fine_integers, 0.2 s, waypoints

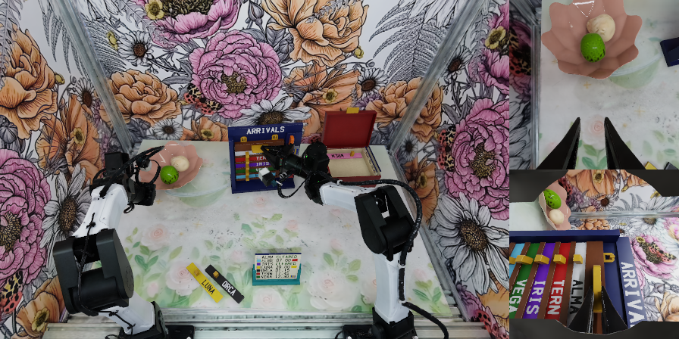R 509 7 225, 55 84 1, -1 0 100, 10. L 384 382 143, 53 -5 -85, -11 -99 -1, 29. Camera -140 58 887, 65 -2 -76, -1 -100 2
50906,726,22466,5488,18817,18930,989,38405,38159,14292,29924,-1666,8605,2921

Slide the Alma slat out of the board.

50519,728,23868,5329,18724,18923,0,38435,38212,14236,29931,-1697,8573,3030
